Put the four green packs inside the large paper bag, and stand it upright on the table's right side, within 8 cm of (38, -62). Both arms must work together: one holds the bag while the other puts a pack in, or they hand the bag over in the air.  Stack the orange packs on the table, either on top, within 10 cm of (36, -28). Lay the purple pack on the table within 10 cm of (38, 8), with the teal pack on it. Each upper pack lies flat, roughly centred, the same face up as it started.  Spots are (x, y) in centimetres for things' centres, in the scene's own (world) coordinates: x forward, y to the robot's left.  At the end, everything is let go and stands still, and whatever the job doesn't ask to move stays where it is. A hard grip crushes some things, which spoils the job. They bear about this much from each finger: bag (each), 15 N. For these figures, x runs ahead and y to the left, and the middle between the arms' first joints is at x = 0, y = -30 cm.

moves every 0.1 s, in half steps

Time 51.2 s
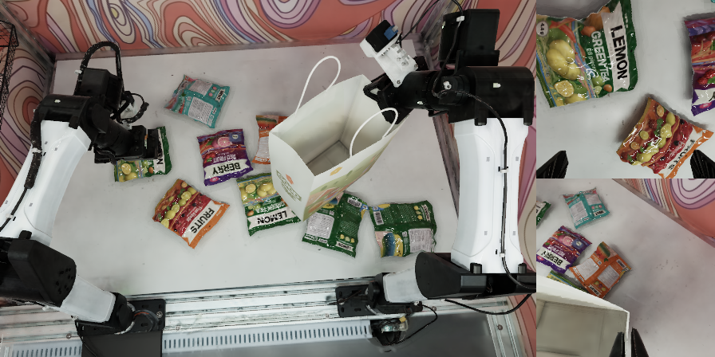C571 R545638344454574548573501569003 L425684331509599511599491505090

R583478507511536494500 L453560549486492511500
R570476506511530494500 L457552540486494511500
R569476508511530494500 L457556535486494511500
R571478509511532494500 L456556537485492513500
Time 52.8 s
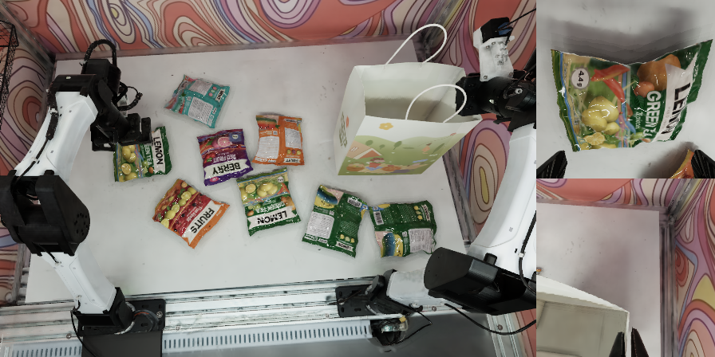C571 R592643350494575566599498512003 L413700343501600499599499516090

R551538515508522493500 L501500498
R535536510508516493500
R528512506514514489500
R523484506520510485500
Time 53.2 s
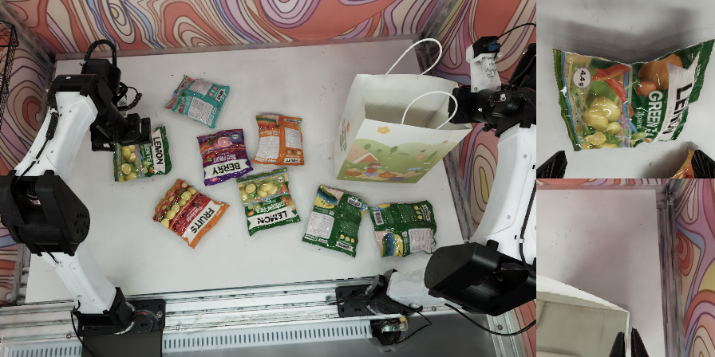C571 R595657351495579562600501507003 L413700343500600499599500516090

R520480505520510485500
R520480505519508487500
R519480507517508488500
R517474506516508490500
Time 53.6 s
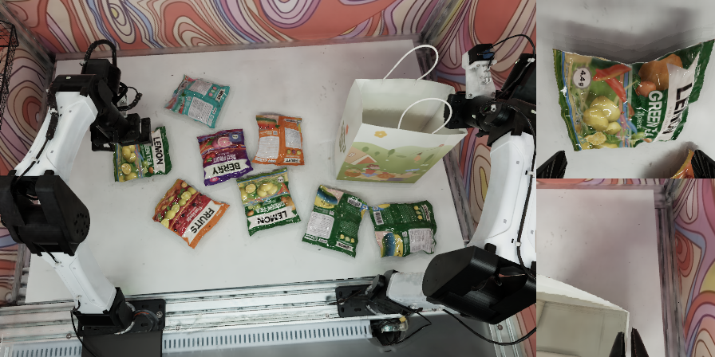C571 R595660351496577564600499507003 L413700343500600499599500516090

R518472504514508489500
R516478503513508491500
R517482501511508490500
R517488501510508492500
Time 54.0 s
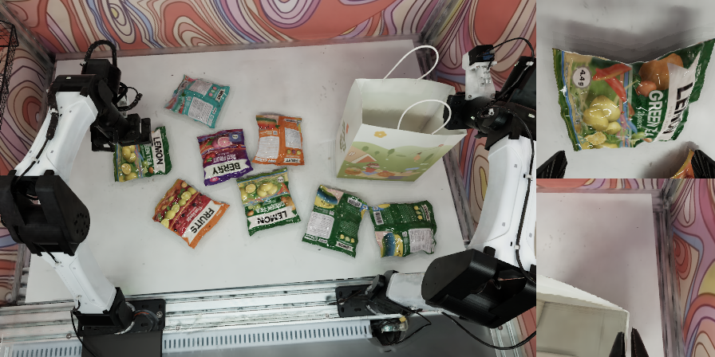C571 R595660351497575566600498506003 L413700342500600498599500516090

R516490503509506491500
R516490503509506491500
R515490505506506492500
R516488503506506492500
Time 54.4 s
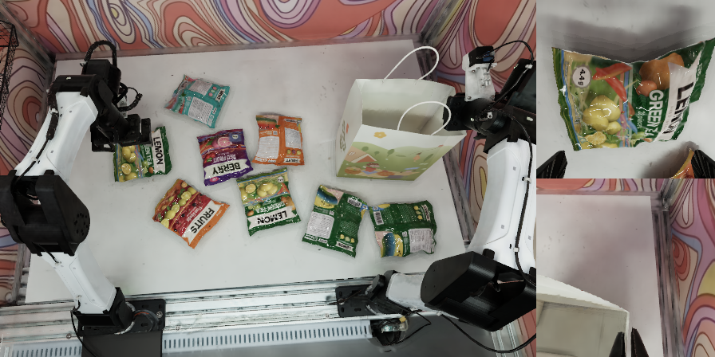C571 R595660351498575567600498506003 L413701342500600498599500516090

R516488503506506492500
R516488503506506492500
R516488503506506492500
R514488502505506494500
